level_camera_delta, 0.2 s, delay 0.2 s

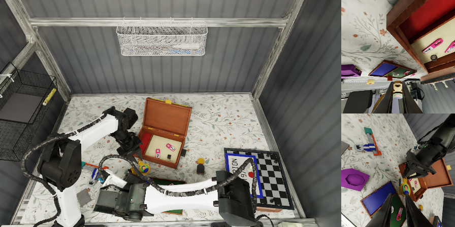R -157 718 279, -24 62 74, 54 -55 63, 29. L -144 793 390, 37 88 -30, 80 -13 59, 19. Camera 882, 0 77 63, 100 0 0

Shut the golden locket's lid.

R496511516503501498499 L501501499499500500481
